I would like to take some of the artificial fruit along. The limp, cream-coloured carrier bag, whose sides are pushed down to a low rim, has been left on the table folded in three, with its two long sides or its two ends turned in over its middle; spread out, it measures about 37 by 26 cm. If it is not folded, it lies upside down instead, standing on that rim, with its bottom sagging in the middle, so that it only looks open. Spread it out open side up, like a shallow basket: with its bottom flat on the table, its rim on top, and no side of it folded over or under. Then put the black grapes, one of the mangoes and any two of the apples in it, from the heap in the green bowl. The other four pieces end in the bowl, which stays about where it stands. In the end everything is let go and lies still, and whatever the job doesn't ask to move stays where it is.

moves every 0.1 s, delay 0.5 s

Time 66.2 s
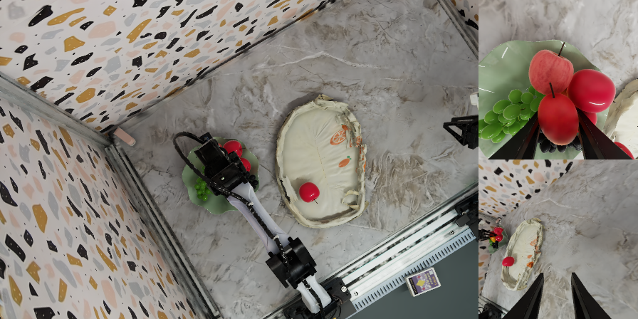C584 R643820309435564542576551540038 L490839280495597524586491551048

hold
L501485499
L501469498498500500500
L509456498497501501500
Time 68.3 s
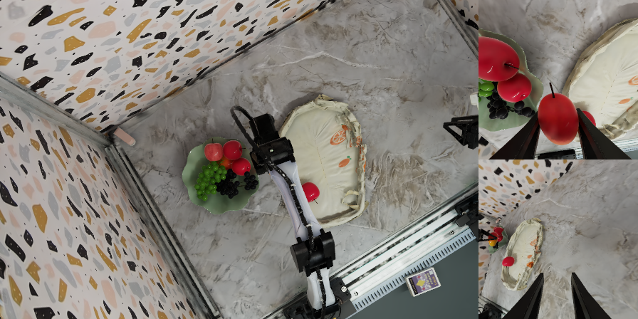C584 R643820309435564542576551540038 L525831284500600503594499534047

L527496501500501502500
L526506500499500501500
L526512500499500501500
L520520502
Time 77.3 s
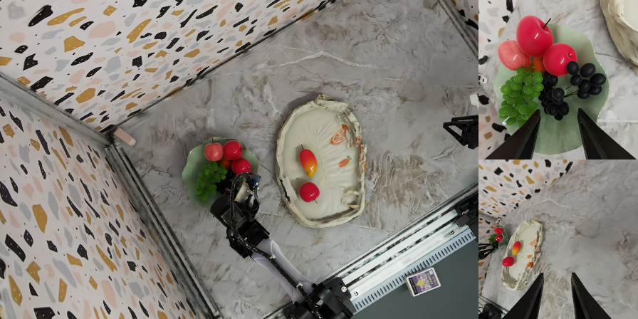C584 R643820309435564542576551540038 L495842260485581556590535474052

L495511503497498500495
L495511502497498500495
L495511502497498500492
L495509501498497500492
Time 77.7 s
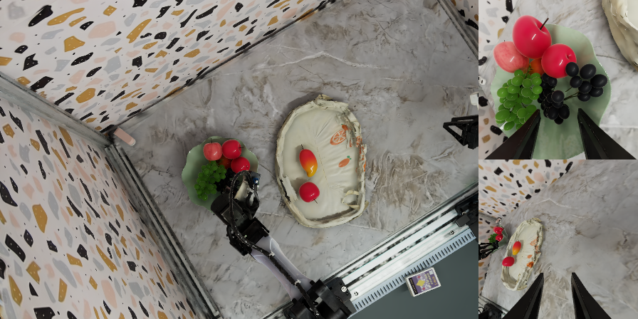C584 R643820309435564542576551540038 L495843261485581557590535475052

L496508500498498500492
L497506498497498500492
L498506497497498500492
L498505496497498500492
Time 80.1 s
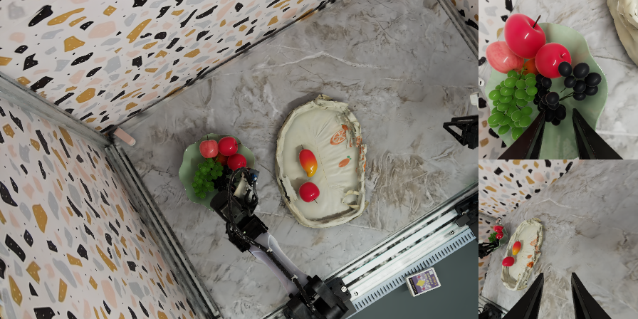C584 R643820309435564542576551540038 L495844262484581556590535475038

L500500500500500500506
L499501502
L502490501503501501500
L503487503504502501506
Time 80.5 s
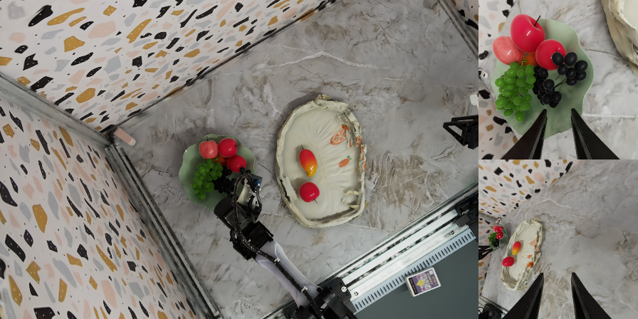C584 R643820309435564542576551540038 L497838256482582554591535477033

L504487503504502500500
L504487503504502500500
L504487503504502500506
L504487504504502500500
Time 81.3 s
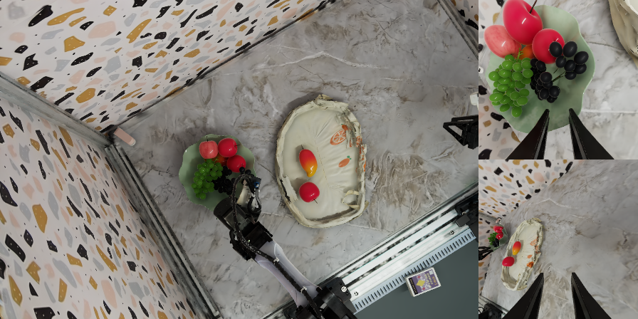C584 R643820309435564542576551540038 L496841255481584550591534477027

L501501500500500499506
hold
hold
L499501499499500500506
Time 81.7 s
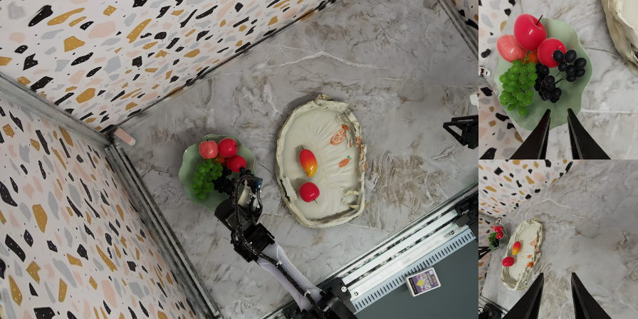C584 R643820309435564542576551540038 L497838256481582554591536477023

hold
hold
L499501500500500500506
hold
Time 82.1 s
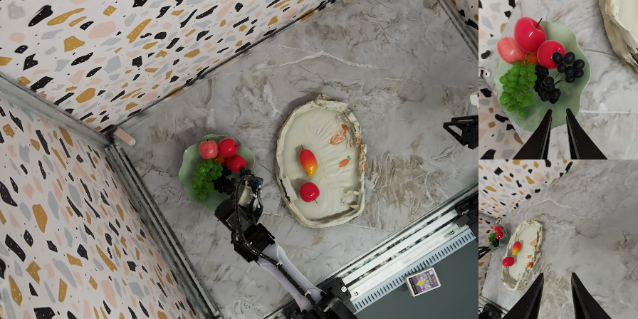C584 R643820309435564542576551540038 L497838256482582554591535477020

hold
L499500501500500501506
hold
hold
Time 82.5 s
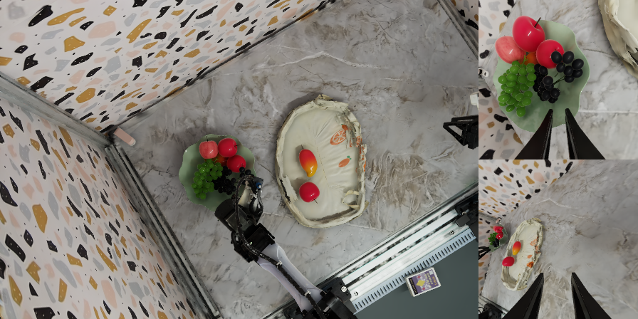C584 R643820309435564542576551540038 L497838256482583554591535477017

L499500500500500500506
hold
hold
L499500501500500500506
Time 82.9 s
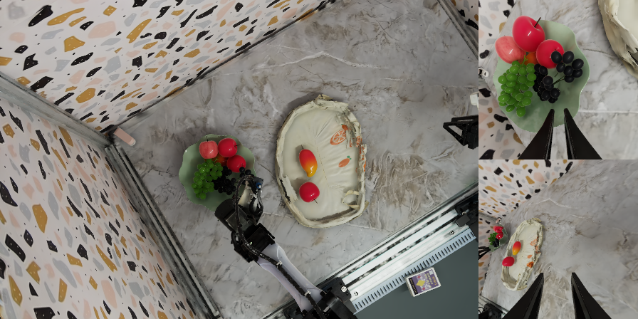C584 R643820309435564542576551540038 L497838256482583554591535477013

hold
hold
L499501500500500500506
hold
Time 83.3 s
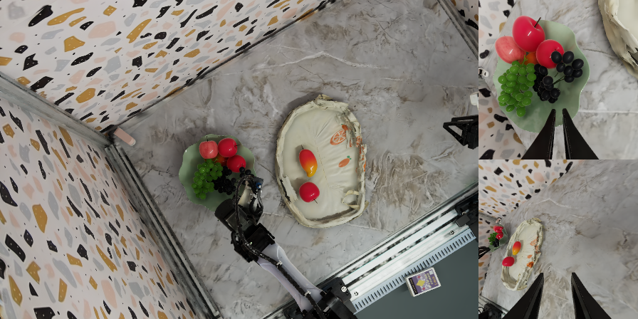C584 R643820309435564542576551540038 L497838256482583554591535477011

hold
L500502500500500500506
hold
hold
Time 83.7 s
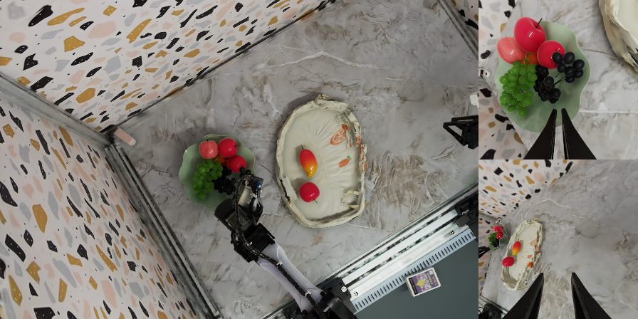C584 R643820309435564542576551540038 L497838256482582554591535477007

L500501500500500500506
hold
hold
L501501499500500500506
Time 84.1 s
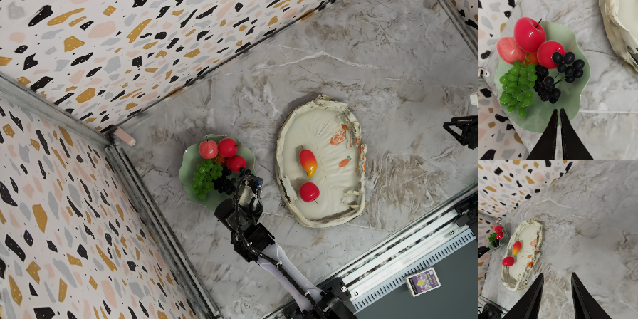C584 R643820309435564542576551540038 L497838256482582554591535477003

hold
hold
L501501499
L501502499
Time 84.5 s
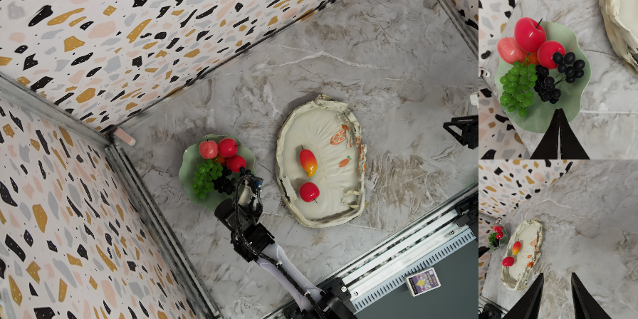C584 R643820309435564542576551540038 L497838256482582554591535477001

L501501501495494501514
L501501504492488502509
L499500505488482503511
L498497506487478503505
L494495503487475504512
L493496499486473504510
L494497498485473504514
L494498497485473505510
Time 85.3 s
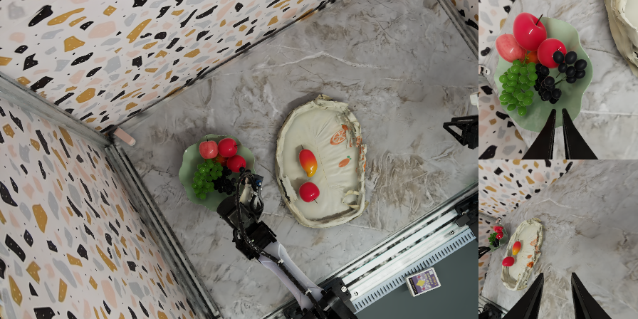C584 R643820309435564542576551540038 L498839258477585548591536480010

L495497496484473505513
L496497494484473505509
L496496493484473506513
L497496491484473506510
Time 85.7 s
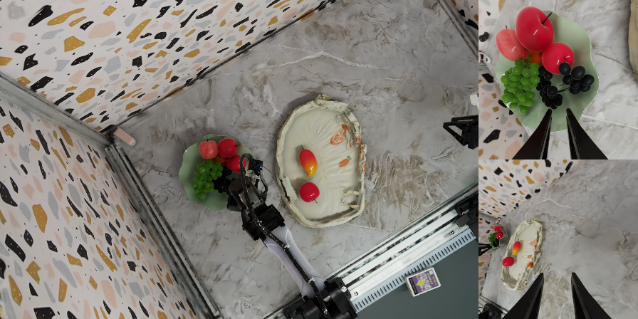C584 R643820309435564542576551540038 L499837262467588533592538493025

L498497488487479505506
L498497485491486504500
L499497484493491503500
L499497488495494502500
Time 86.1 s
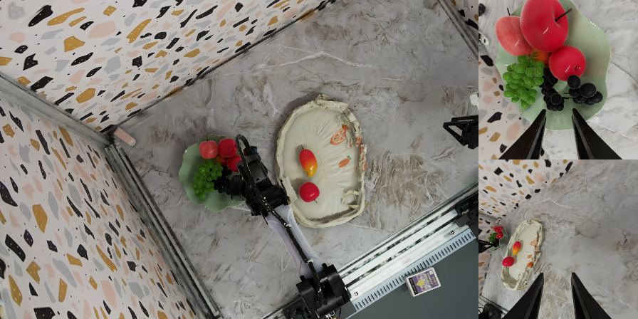C584 R643820309435564542576551540038 L499837267458590513591541507040

L499496491496496502500
L498496494497497503500
L498496496498498502500
L498498498
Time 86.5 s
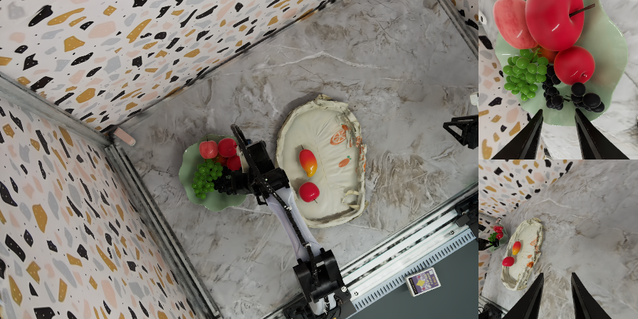C584 R643820309435564542576551540038 L499837267455589500588544516045

L499499499
hold
hold
hold
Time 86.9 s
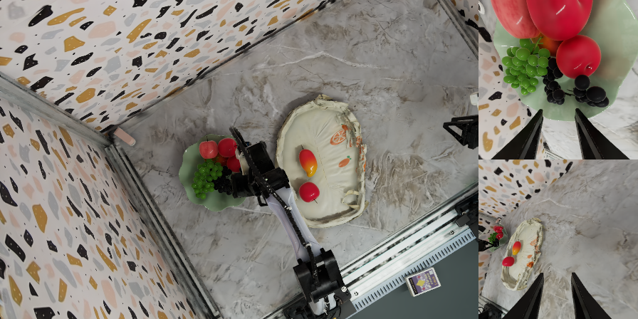C584 R643820309435564542576551540038 L499836265454589496587546518045

hold
L498502500
L496505500
L495507500
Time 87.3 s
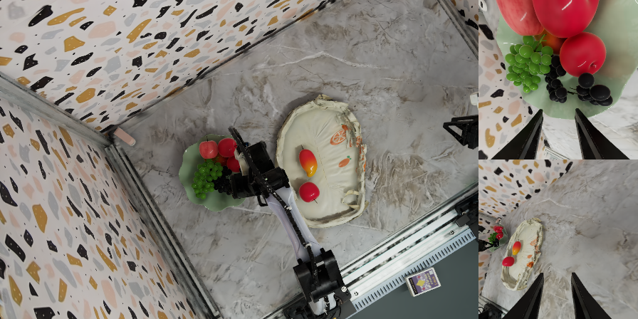C584 R643820309435564542576551540038 L499836264454588495587546518045

L494508500
L492509499
L493509498
L494511497
L495512497
L494513497
L495512498
L494514497
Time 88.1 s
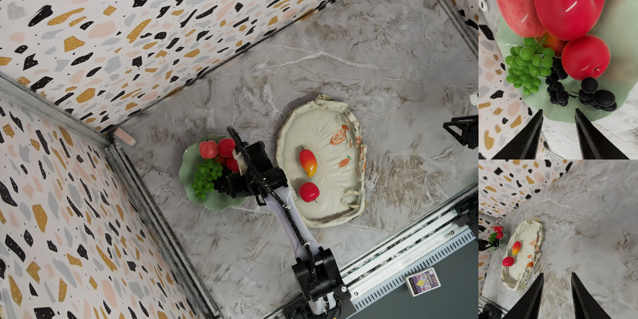C584 R643820309435564542576551540038 L497837265453588496586547519045

L493516497
L500500500500500500500
L500500500
hold
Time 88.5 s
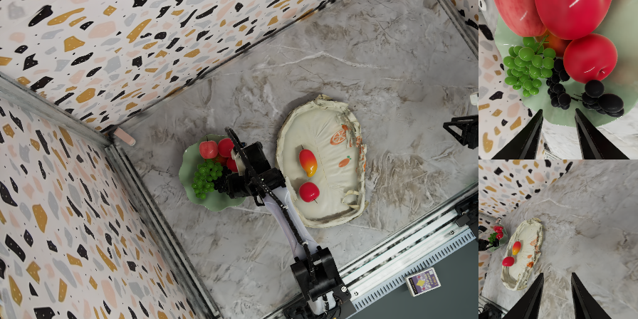C584 R643820309435564542576551540038 L496838265453588496586547518045

hold
hold
L498499501503494496500
L497496501507488493500
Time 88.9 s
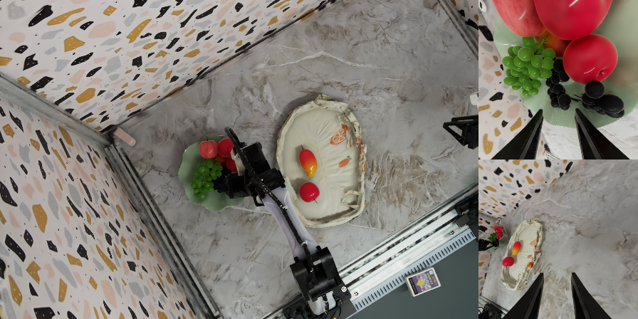C584 R643820309435564542576551540038 L496839265453588496586547518045

L496494502510483489505
L496493502512479487505
L498495501512478486506
L501498500512479485500
L503501499512479484508
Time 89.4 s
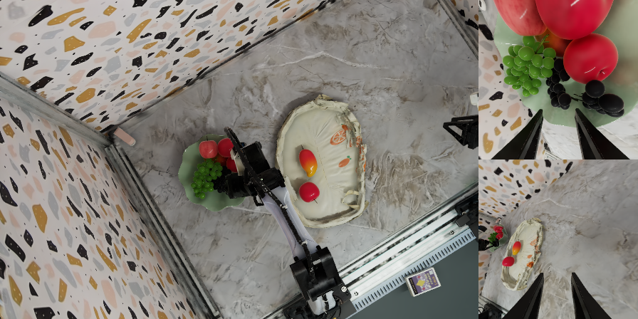C584 R643820309435564542576551540038 L496838265455589495587545521045

L503501500512479483507
L501502502512479483510
L501503503512479484507
L501504503513479484510
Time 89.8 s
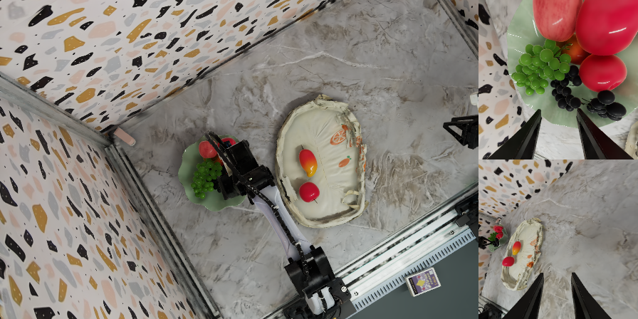C584 R643820309435564542576551540038 L492835267464593498583533544051

L502504503513479484507
L501503504513479484510
L499502506514479484507
L499502507514479484510
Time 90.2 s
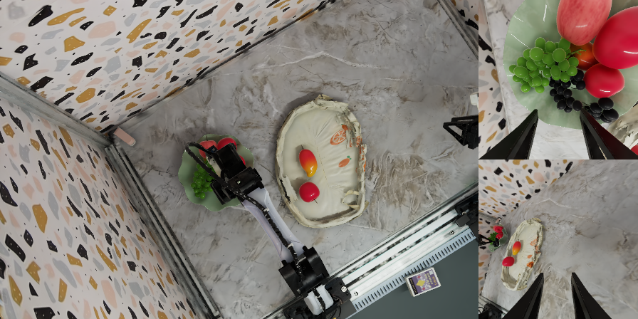C584 R643820309435564542576551540038 L491835267477597502575517564062

L499502507514479485507
L498501509514479485510
L497500510515479486507
L497502510515479485510
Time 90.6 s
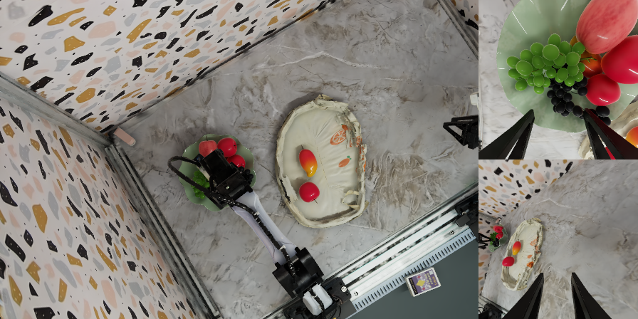C584 R643820309435564542576551540038 L489836267488599508560500580073

L497502510515479485507
L500503507511485488505
L503503506507491492500
L504503505505497495500
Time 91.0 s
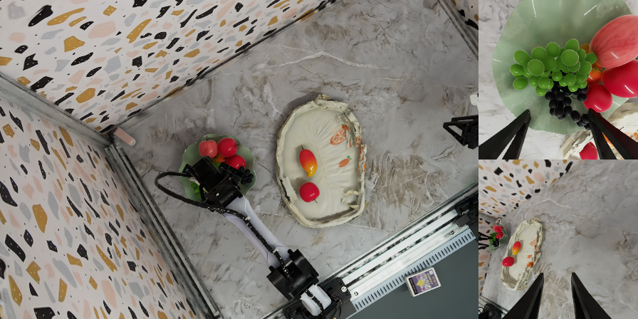C584 R643820309435564542576551540038 L487836268498598517540485590084

L505503504504499496500
L505503503503500497500
L504503502502500497500
L503501501
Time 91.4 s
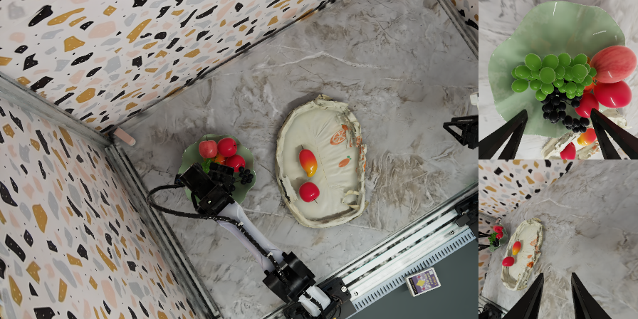C584 R643820309435564542576551540038 L485836270503596527522473594090

hold
hold
hold
hold
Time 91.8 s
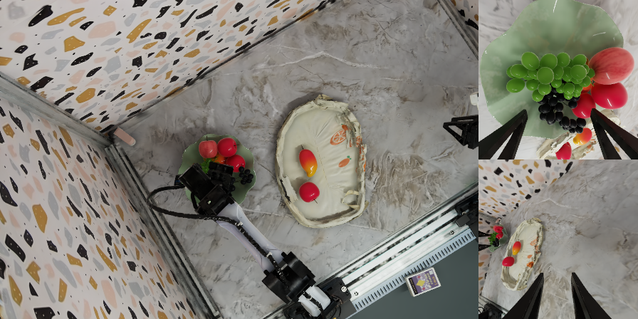C584 R643820309435564542576551540038 L486837270505596529520471594090

hold
L499505501
L499509502
L499512503
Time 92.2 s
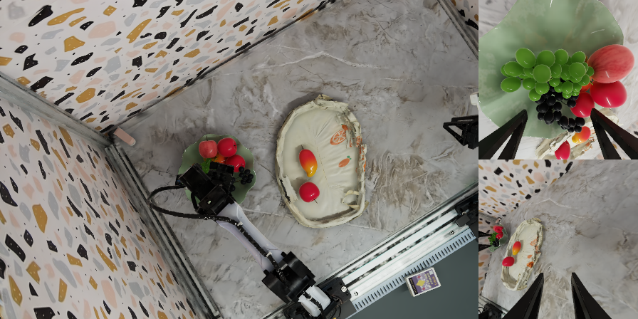C584 R643820309435564542576551540038 L486837271506595530520470593090

L499512503
L499512504
L499511504
L499511504
L500509504
L501507503
